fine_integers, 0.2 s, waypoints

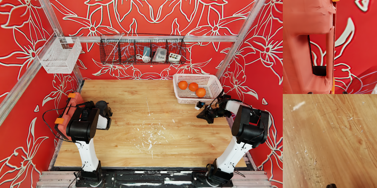R 355 -315 59, 24 59 -77, 92 -39 -1, 0. L 349 438 175, 19 98 0, -1 0 100, 27. Camera -131 63 876, 64 0 -77, 0 -100 0
35488,-31547,5868,-22107,-14529,-7876,0,34884,43849,17507,1926,21149,21241,2681

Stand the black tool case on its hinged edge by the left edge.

done
